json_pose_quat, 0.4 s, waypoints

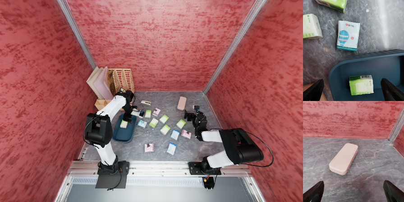R 395 -289 117, 96 -7 -27, -5 -100 8, 90. L 330 203 116, -6 -18 -98, -97 26 1, 88. Camera -50 58 797, 63 -1 -77, 0 -100 1
{"right": {"position": [0.395, -0.289, 0.117], "rotation": [0.045, 0.798, 0.004, 0.601], "gripper": 0.090}, "left": {"position": [0.330, 0.203, 0.116], "rotation": [0.077, 0.607, -0.789, 0.053], "gripper": 0.088}}

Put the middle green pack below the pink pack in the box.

{"left": {"position": [0.341, 0.037, 0.075], "rotation": [0.111, 0.476, -0.871, 0.054], "gripper": 0.089}}
